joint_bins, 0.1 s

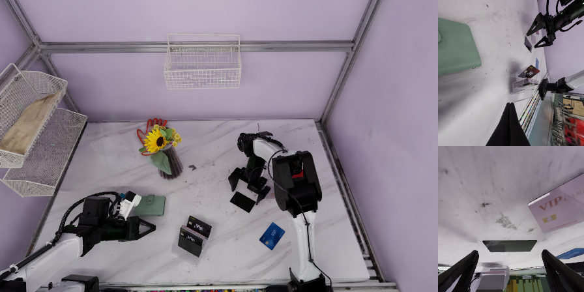R joints 14 127 96 -72 -14 48, 340 -170 27, -29 19 -94, -57 -82 1, 95. L joints -5 63 19 -15 49 -16, 198 150 80, 25 -79 -55, -21 -60 77, 0. Camera -115 -65 882, 63 -1 -78, -2 -100 0

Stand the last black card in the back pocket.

128 130 129 128 128 127 254 128 128 128 128 128 128 0
